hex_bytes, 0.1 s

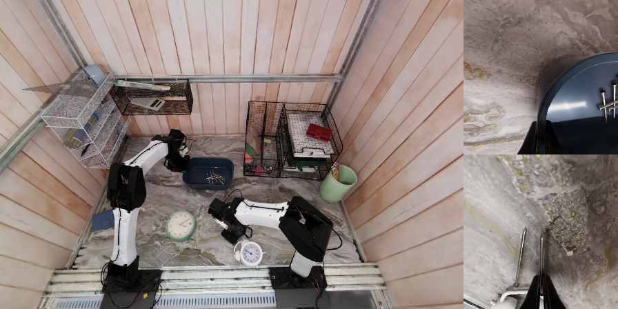R 11 863 270, 1 100 -1, 63 0 78, 2. L -235 827 576, 18 98 12, 98 -18 -5, 5. Camera 882, 0 77 63, 100 1 0

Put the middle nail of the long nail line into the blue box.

853820772800800800FFF800800800800800800FFF
